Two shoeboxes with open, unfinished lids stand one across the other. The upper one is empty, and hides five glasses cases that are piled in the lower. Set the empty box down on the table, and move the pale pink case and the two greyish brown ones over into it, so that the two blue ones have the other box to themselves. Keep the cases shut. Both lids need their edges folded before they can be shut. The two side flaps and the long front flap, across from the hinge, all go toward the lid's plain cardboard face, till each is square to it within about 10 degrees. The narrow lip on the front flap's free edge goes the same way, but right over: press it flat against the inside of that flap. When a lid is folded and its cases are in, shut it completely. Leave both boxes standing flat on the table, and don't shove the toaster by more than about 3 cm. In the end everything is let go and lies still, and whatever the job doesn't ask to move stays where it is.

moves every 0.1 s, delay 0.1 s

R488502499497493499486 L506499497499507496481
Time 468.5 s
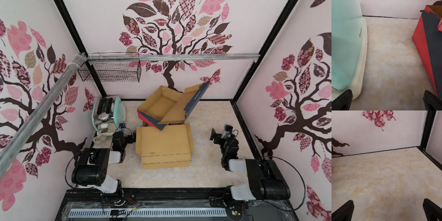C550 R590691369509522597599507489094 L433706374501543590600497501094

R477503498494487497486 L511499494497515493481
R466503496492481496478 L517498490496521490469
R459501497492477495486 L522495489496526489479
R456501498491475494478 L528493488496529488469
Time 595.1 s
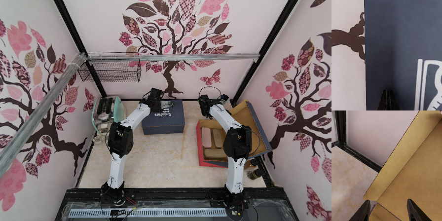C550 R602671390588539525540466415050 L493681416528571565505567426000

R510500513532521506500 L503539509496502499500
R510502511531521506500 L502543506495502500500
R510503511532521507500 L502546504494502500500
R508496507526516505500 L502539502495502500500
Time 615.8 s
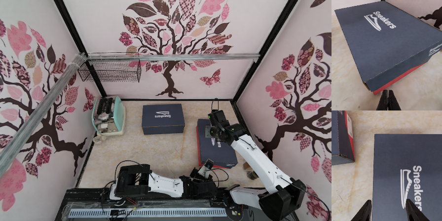C550 R565669354504583556600500493047 L557695311553543573581502441000

R500502501
R500502501
R500502501
R500502501
R500502501
R500502501
R500502501
R500502501
hold
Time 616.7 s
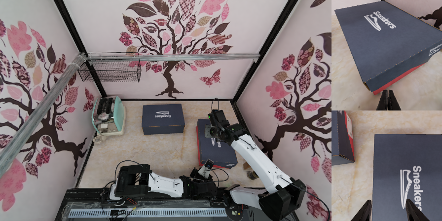C550 R565669354504583556600499493047 L557695311553543573581502441000

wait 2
L505505501
L511511502
L516515503
L518514504
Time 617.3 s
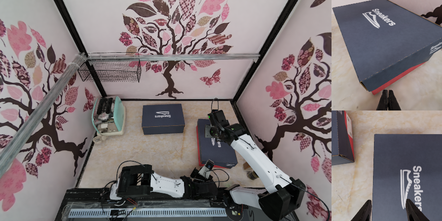C550 R565669354504583556600499493047 L558698311552544573581503441000

L514506508
L511499511500501497500
L507494513500501497500
L506493517
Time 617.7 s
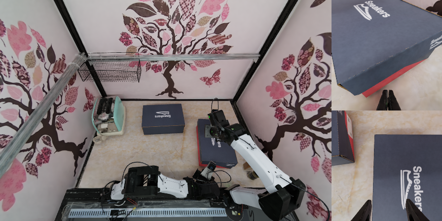C550 R565669354504583556600500493047 L562702311553545572580503440000

L505495517
L505495516
L505496511
L504496507
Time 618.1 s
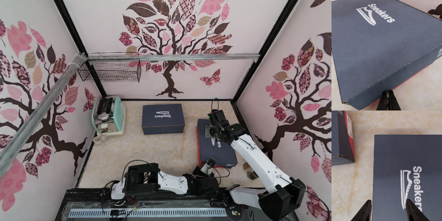C550 R565669354504583556600500493047 L562702315553544573580502440000

L504496505
L503496505
L502496500
L502496494
L499495489500500499514
L497493486500499499506
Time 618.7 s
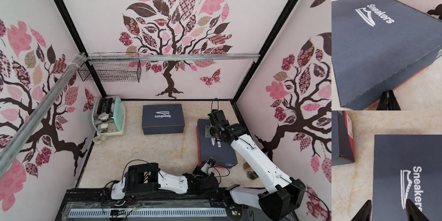C550 R565669354504583556600500493047 L563702315554544572580502440002

L489487481500499499513
L481479480501498499507
L474471482501497499520
L470465484501496498514
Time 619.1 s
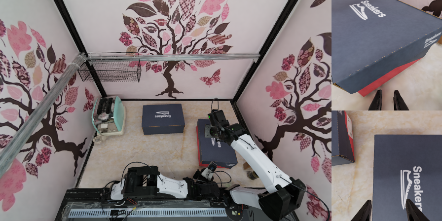C550 R565669354504583556600500493047 L561701308555545570578503438020

L476471491501496498508
L482483498501496499500
L486494503501497501500
L487498504501497502500
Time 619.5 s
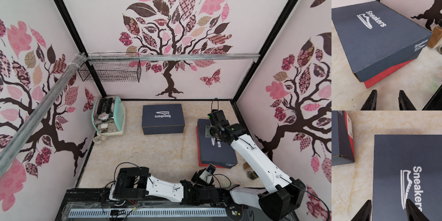C550 R565669354504583556600500493047 L558694304556544571579500438028

L488496504501497501500
L489495504501497500500
L491494503
L495492502
